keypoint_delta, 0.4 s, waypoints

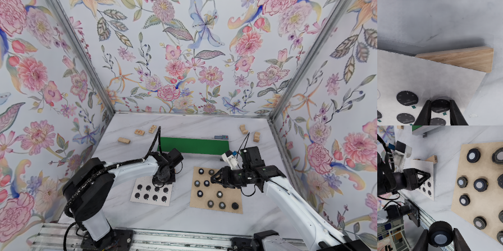R 109 656 260, -74 65 16, 66 75 3, 29. L -120 783 303, -1 99 10, 99 0 12, 24. Camera 809, -1 76 65, 100 1 0

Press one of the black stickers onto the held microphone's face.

R467483511476434502445437505 L501489499499499499508501500
